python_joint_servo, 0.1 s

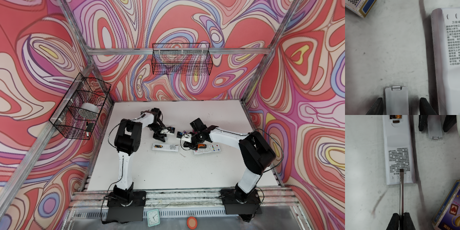R joints 35 101 61 -25 -24 -41, 286 -26 65, 9 55 -83, 98 -18 -1, 4. L joints -18 125 89 -52 25 82, 369 111 18, -11 -40 -91, -98 18 4, 39. Camera -141 57 891, 64 -1 -77, -2 -100 -1
right.servo_j([0.610, 1.765, 1.062, -0.445, -0.415, -0.708])
right.gripper.move(0.004)
left.servo_j([-0.323, 2.181, 1.545, -0.909, 0.433, 1.437])
left.gripper.move(0.039)

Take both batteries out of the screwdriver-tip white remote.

right.servo_j([0.631, 1.804, 1.110, -0.456, -0.405, -0.688])
right.gripper.move(0.000)
left.servo_j([-0.247, 2.101, 1.559, -1.058, 0.540, 1.546])
left.gripper.move(0.048)
